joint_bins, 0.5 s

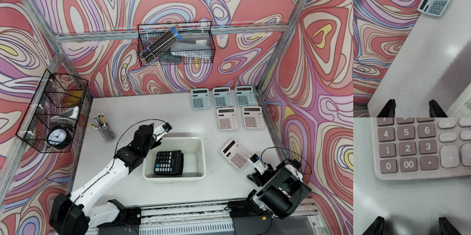R joints -54 75 25 -43 -33 -90, 159 -365 17, 42 35 -84, 59 -81 -4, 55. L joints -38 69 51 -12 -19 40, 336 116 233, 84 -24 -48, -53 -52 -67, 35. Camera -128 24 997, 56 -2 -83, -6 -100 -2

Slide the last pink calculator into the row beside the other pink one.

127 135 124 140 126 127 150 128 128 128 128 128 128 97
